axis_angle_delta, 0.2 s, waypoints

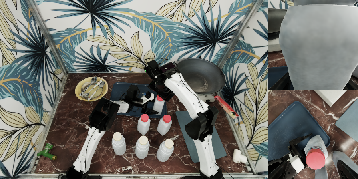R 405 -101 199, 28 -16 -95, -69 -72 -8, 86. L 408 -97 55, -21 -97 -10, -98 21 2, 81. Camera -97 51 884, 61 -1 -79, 0 -100 1

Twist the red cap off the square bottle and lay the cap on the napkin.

right position: 0.0 -0.1 -0.2; rotation: -0.91 0.42 0.04 0.7; gripper: 8.6
left gripper: 8.2
